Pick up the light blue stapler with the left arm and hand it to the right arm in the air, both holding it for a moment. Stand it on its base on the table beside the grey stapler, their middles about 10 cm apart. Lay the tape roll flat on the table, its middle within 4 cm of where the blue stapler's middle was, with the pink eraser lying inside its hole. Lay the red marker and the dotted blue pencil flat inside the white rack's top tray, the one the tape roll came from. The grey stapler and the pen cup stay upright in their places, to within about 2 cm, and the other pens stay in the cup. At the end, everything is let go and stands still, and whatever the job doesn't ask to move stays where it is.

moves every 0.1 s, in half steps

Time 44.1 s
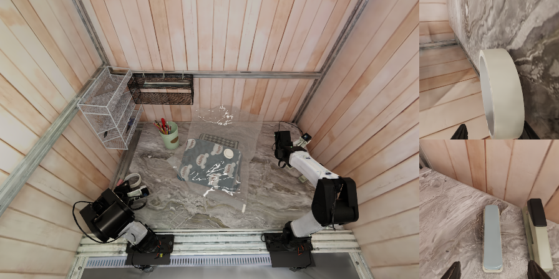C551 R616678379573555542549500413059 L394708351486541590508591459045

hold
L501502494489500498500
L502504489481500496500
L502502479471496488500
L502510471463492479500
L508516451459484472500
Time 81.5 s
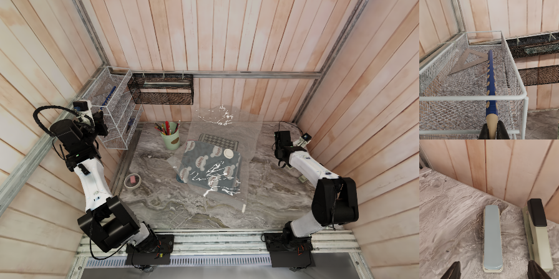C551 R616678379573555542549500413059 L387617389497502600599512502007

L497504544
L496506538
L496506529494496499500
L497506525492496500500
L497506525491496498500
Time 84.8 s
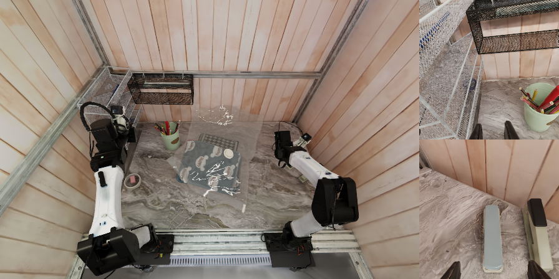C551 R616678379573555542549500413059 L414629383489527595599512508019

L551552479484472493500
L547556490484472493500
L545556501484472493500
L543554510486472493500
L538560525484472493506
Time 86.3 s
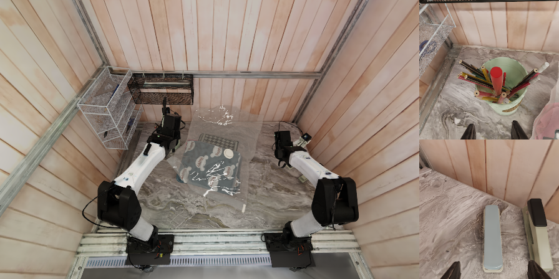C551 R616678379573555542549500413059 L447655399469551581595514528031

L508512511499488496500
L504510507499490496500
L502504508499490496500
L504502509500490498500
L504504507500490498500
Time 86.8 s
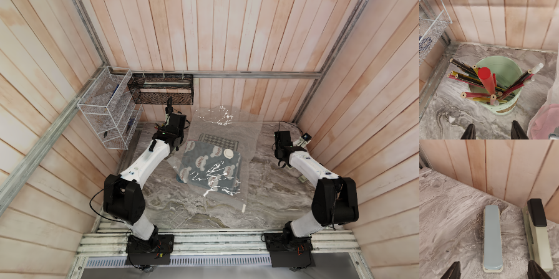C551 R616678379573555542549500413059 L449657401467552579594514530031

L504508507500492498500
L498506502500492498500
L496500501502492498500
L494496499502494498500
L494494499502494498500
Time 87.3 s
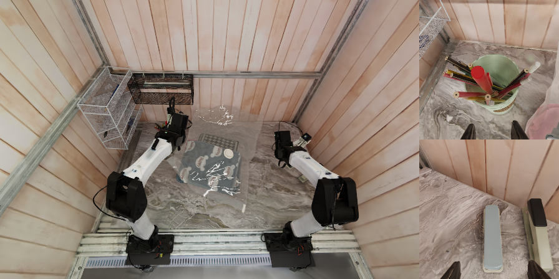C551 R616678379573555542549500413059 L451658402467553578594514531031

L494496499502494498500
L494496499502494498500
L494498499
L494500499
L496500501
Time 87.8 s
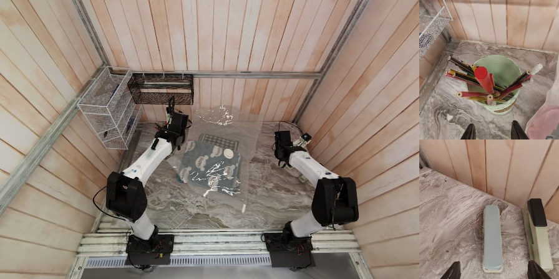C551 R616678379573555542549500413059 L450658402465553578594513533031

hold
hold
hold
hold
L484500520499496494500
L473500538498492488500
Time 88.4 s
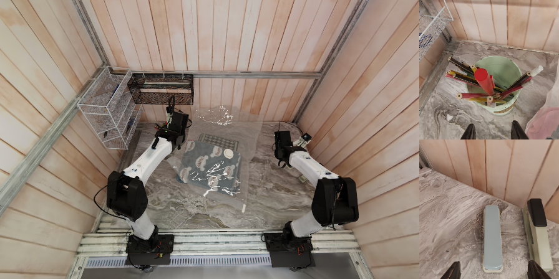C551 R616678379573555542549500413059 L449657403465553577593512534031

L477500537498494488500
L476508534495496487500
L485514528493500487500
L490514529493500487500
L491518524496502489500
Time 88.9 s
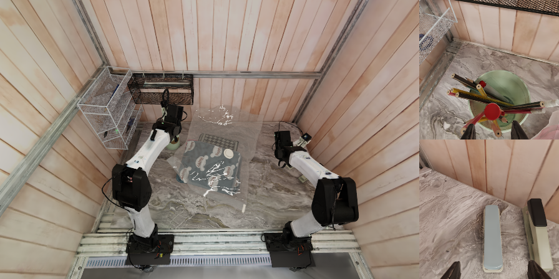C551 R616678379573555542549500413059 L444657411464556575592507539031

L495522517496502491500
L499522515497504495500
L500516512497504495500
L501512514
L499508516
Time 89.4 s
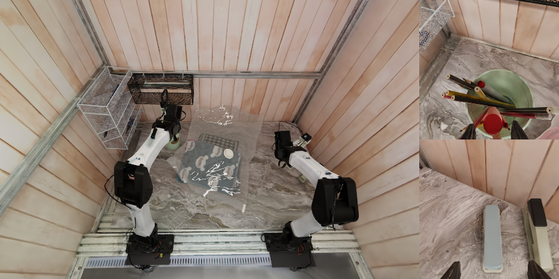C551 R616678379573555542549500413059 L443660413464558573592507539031

L497510517
L497512517
L499508515
L502502512504504497500
L504498509504504497500
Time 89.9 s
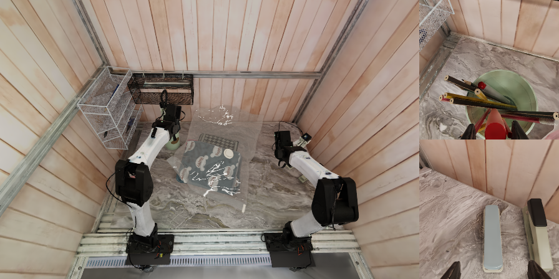C551 R616678379573555542549500413059 L442662414464559572592507540031

L504498509504504497500
L504498507504504497492
L504498507504504497492
L504500507504504497484
L503502504502504500485
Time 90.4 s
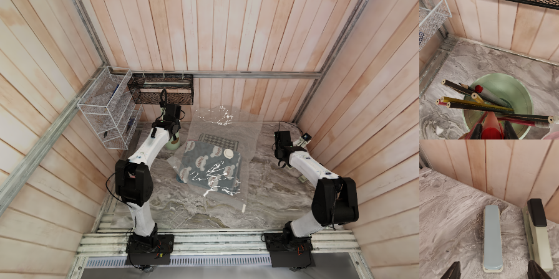C551 R616678379573555542549500413059 L443662415466558574592504539016

L500504500500502500488
L500506498498502500491
L500506498498502500491
L502506498498500500495
L501506496498500500495
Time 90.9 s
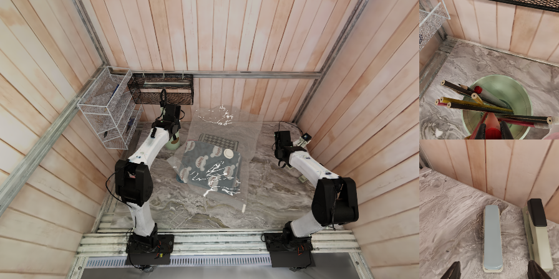C551 R616678379573555542549500413059 L443661416467558575592504538012

L499504496498500500495
L499504496
L499504496
L501504496
L501504496
L501504496
L499504496
L501504496
L501504496
L501504496
L501504496
L501504496
L501504496
L502490491494504501490
L505474487492506502490
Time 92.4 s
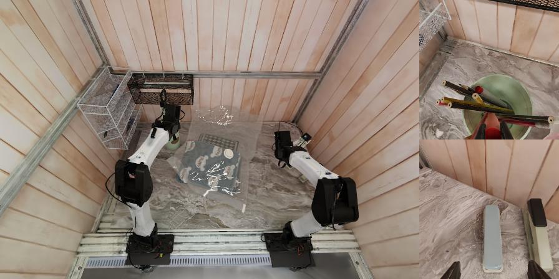C551 R616678379573555542549500413059 L443661415466558574592505538012

L509450482490510502490
L510428481493512504490
L509404484499512504490
L509392486505512505490
L509384484507512505490
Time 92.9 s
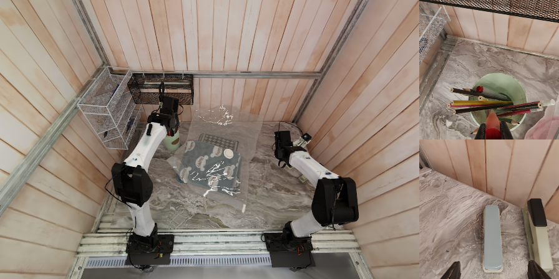C551 R616678379573555542549500413059 L444651412471562572594507532012

L510382481509514504490
L512378479511514506490
L514380477511514506490
L517380472516516507490
L518382470518516507490
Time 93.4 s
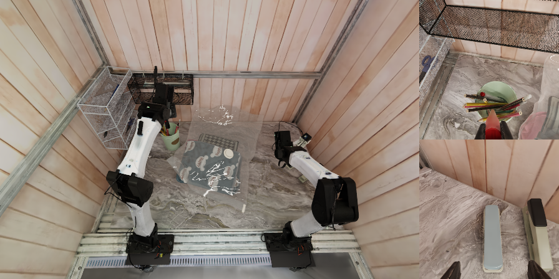C551 R616678379573555542549500413059 L445631407476559577597507525012

L517388462518516507490
L515376452524516505490
L512370438530514506490
L509368425534512505490
L506378413535504503490
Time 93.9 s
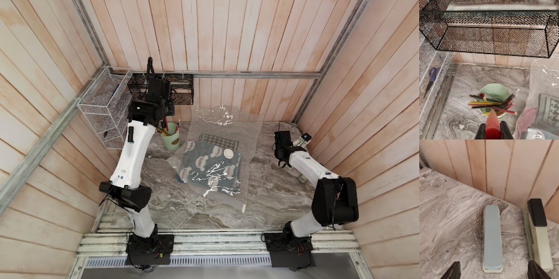C551 R616678379573555542549500413059 L448615397482552584598507517012

L502396412533496503490
L499418425527490505490
L498428431527486503490
L496436429527480501490
L494442422524478499490
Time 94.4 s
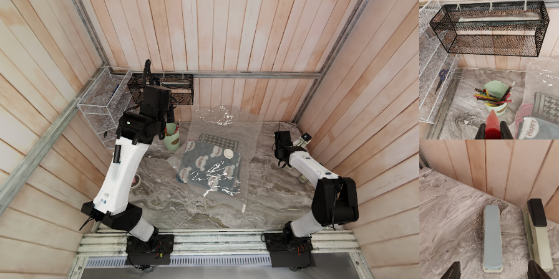C551 R616678379573555542549500413060 L452606381481543588598509517012

L486434415528474498490
L475434411530470498490
L470440412528468498490
L454446414531470500490
L440450416533470503490
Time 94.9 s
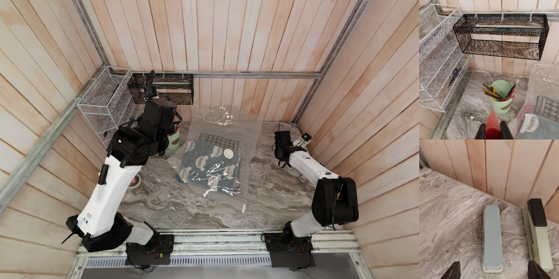C551 R616678379573555542549500413060 L451601364472534590596509527012

L432452420534472505490
L422444430542474506490
L416444442546478505490
L423450455540482508490
L422442459542486508490
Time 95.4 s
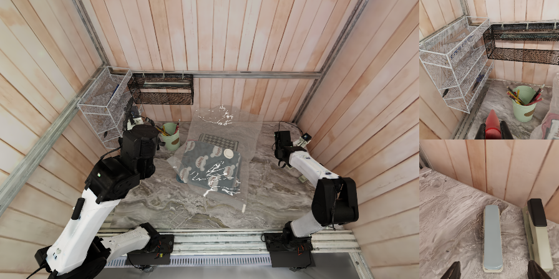C551 R616678379573555542549500413060 L438601350463518591593511535012

L417440464543486510490
L421446465541490512490
L425442464544496513490
L429436462546500515490
L452440473539504512490
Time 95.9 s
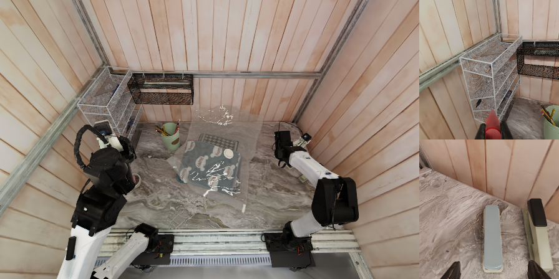C551 R616678379573555542549500413060 L418600342451500587586512549012

L465440477536510515490
L476438481536514515490
L484446483531512514490
L493442487534516515490
L498440492534520517490
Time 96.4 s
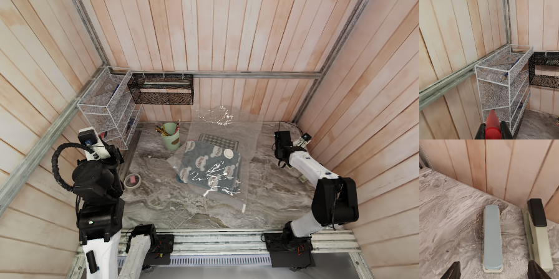C551 R616678379573555542550500413060 L410600339451490586586512550012

L489442486532512516490
L498438490532516516490
L512432498534520517490
L509434496534516517490
L509436494532512518490
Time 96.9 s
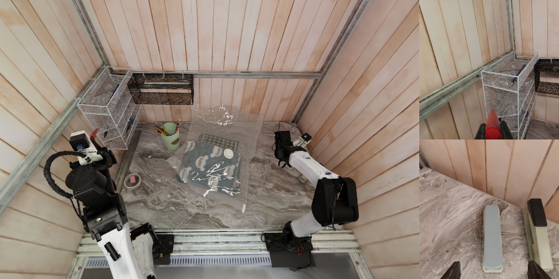C551 R616678379573555542549500413060 L404601340453482587586511549012

L509432492532510518490
L504430489532508518490
L500434488530506516490
L503438487528504515490
L510442490523504514490
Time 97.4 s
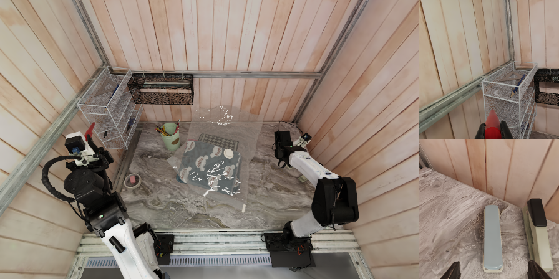C551 R616678379573555542550500413060 L402599340456474586587510548012

L512446489519504512490
L510448490517502513490
L510452488517502511490
L508452488517500511490
L506458489514498509490
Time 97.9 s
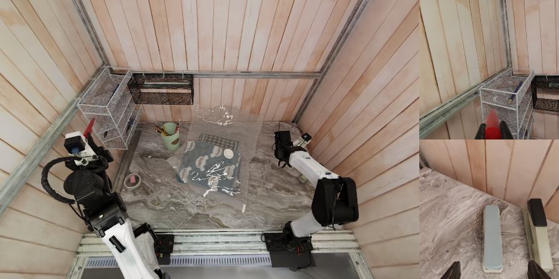C551 R616678379573555542550500413060 L403596340458470586588510546012

L504466491510498508490
L503474493507500505490
L503482493
L503488495
L504494497
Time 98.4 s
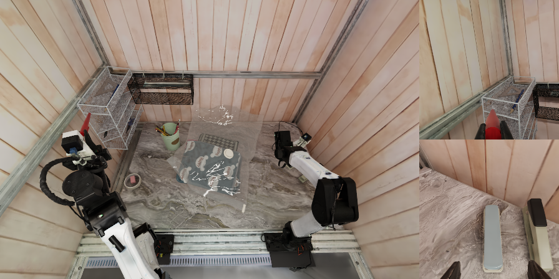C551 R616678379573555542550500413060 L404592339459465584588511547012

hold
hold
hold
L500504500
hold
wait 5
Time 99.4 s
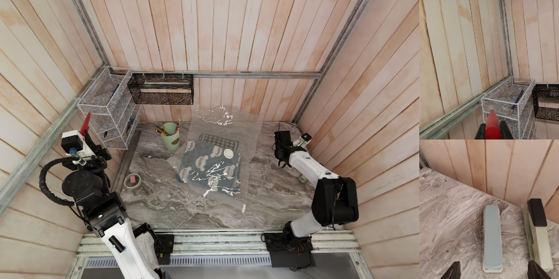C551 R616678379573555542550500413060 L404592339459465584588511547012

hold
hold
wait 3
L499498516500500500508
L498496531
L497498546
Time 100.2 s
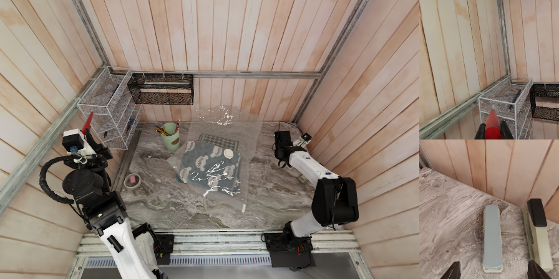C551 R616678379573555542550500413060 L404592341461466585589510545012

L490498551
L481512547499494504500
L476518540499496504500
L470542525495502503500
L467570519490508500500
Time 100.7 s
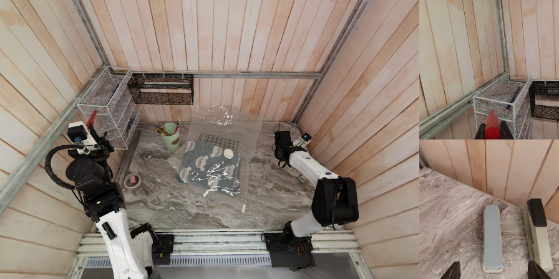C551 R616678379573555542550500413060 L401596349461468586589510544012

L476562513490510500500
L480576521485516495500
L477592525480520492500
L477590525480518490500
L470602535472520485500
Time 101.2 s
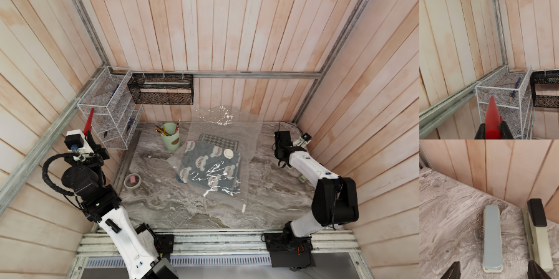C551 R616678379573555542550500413060 L396603348466471589591514539012

L464612544468524482500
L460618545465522481500
L455626550461524479500
L457620548461524481500
L460594553467522487500
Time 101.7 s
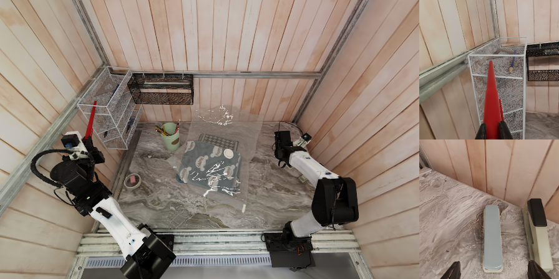C551 R616678379573555542550500413060 L387619355473490596595512528011

L467566560474522491500
L479526568483520497500
L484506573490516500500
L493488577495516503500
L492480579495514503500
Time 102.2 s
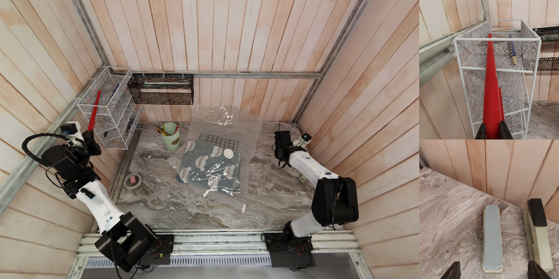C551 R616678379573555542550500413060 L381623369484500599598509516011

L490474580497510505500
L490472580497510505500
L490478580497508505500
L487486576496504503500
L489498555
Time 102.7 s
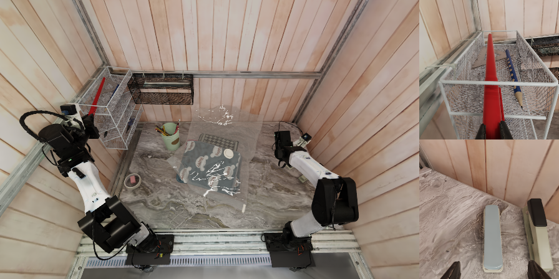C551 R616678379573555542550500413060 L379616384491500600599510509011

L492506551
L493506546
L494504550
L495506544
L493510536493498504500
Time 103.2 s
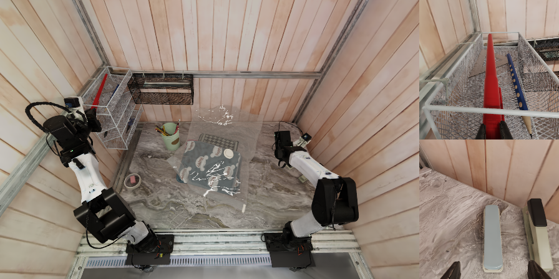C551 R616678379573555542550500413060 L378616391492501600599509508011

L494510532490498502500
L496510529488498502500
L499514527490498502500
L499522527486498501500
L497524527484498501500
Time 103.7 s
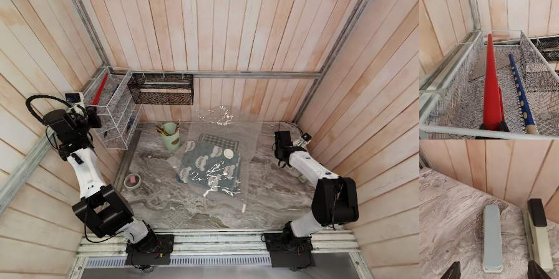C551 R616678379573555542550500413060 L377615395491506599599510508011

L497522527484498501500
L498522521486498503500
L501522516490498502500
L500522512492498502519
L500518512495500503519
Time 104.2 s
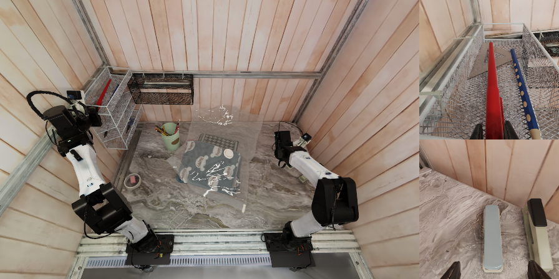C551 R616678379573555542550500413060 L377616396490511599599509509024

L500514512496500503511
L500514512
L500512512
L500508508
L499502504
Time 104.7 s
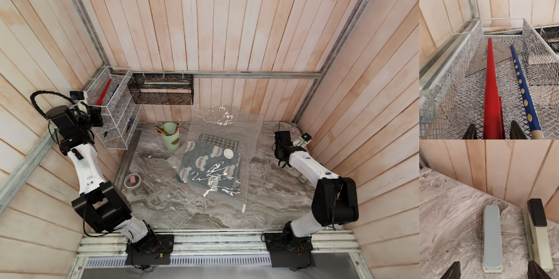C551 R616678379573555542550500413060 L377618398490512599599511509029

hold
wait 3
L502496479
L503492456
L503490436
L508488421
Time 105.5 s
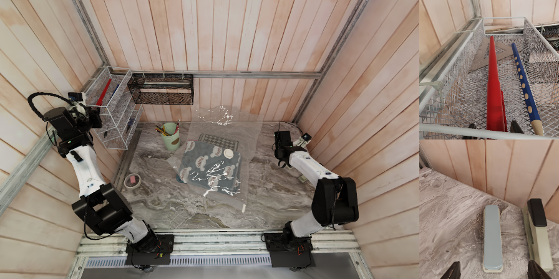C551 R616678379573555542550500413060 L376618394489512599599511510029

L516488411
L525496415
L528506427
L525510442498506498500
L523514452497504496500
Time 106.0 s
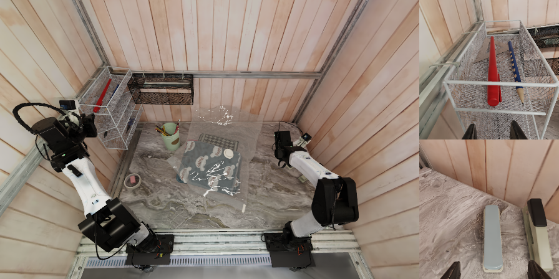C551 R616678379573555542550500413060 L379615381488510599599512511029

L520516457497504496500
L519516461
L515512464
L514512469
L514512470
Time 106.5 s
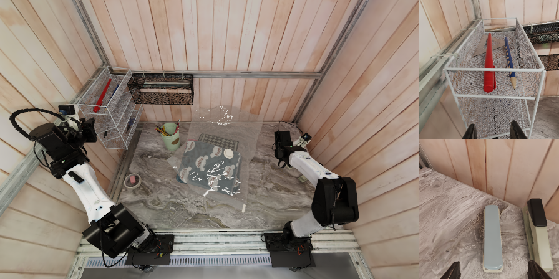C551 R616678379573555542550500413060 L381615376489511599599512510029

L514512470
L514512470
L511510475
L510510481
L509512486
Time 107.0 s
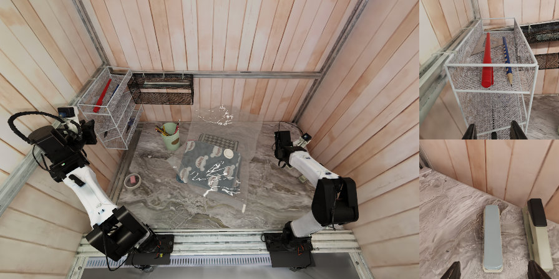C551 R616678379573555542550500413060 L382615373489511599599512510029

L507512486
L507512486
L507512486
L506508489
L505504495
L502502498
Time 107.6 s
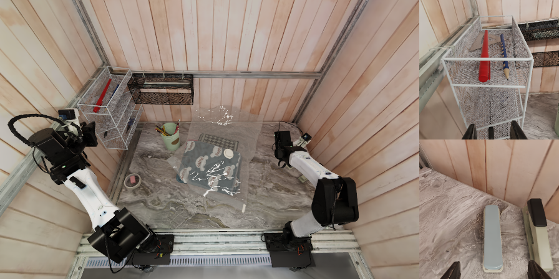C551 R616678379573555542550500413060 L383617372490511599599511509029

hold
hold
hold
hold
hold
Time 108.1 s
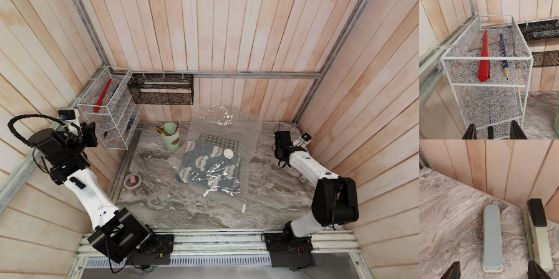C551 R616678379573555542550500413060 L383617372490512599599511509029

hold
hold
hold
hold
hold
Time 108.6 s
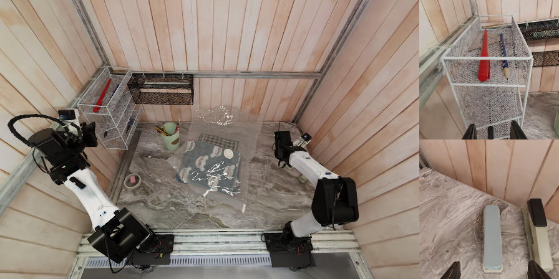C551 R616678379573555542550500413060 L383617372490512599599511509029

hold
hold
hold
hold
hold
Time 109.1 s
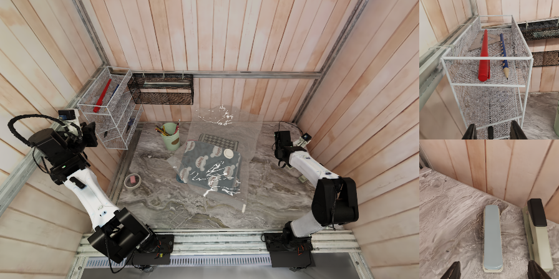C551 R616678379573555542550500413060 L383617372490512599599511509029

done
